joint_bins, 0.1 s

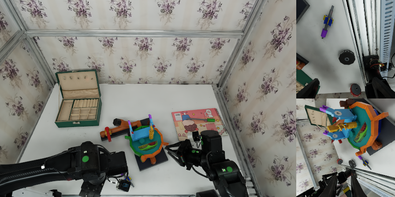R joints 10 38 39 -44 -40 66, 178 -160 204, 44 74 -52, -37 -38 -85, 22. L joints -75 81 76 -89 -7 31, 75 105 175, 11 9 -99, -95 29 -8, 89. Camera -113 -62 867, 65 -1 -76, 0 -100 2

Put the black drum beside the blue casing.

128 128 128 128 128 128 64 127 128 116 133 124 133 255
